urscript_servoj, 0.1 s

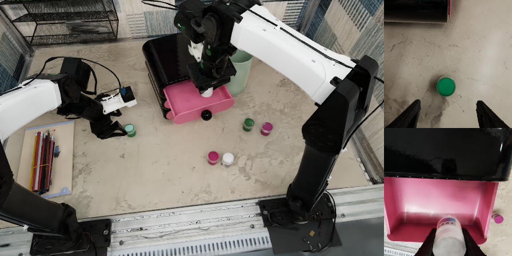R joints 39 103 107 -83 4 22, 294 -87 207, 17 6 -98, 29 -96 -1, 33. L joints -11 89 58 -44 26 61, 293 171 80, 11 -48 -87, -97 -25 2, 70. Camera -123 0 714, 51 -6 -86, -12 -99 0
servoj([0.6760, 1.7905, 1.8593, -1.4489, 0.0685, 0.3756]) # right
rq_move(165) # right
servoj([-0.1956, 1.5591, 1.0127, -0.7739, 0.4519, 1.0660]) # left
rq_move(61) # left

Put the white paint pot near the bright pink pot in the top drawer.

servoj([0.6743, 1.7620, 1.8522, -1.4317, 0.0964, 0.3967]) # right
rq_move(255) # right
rq_move(60) # left
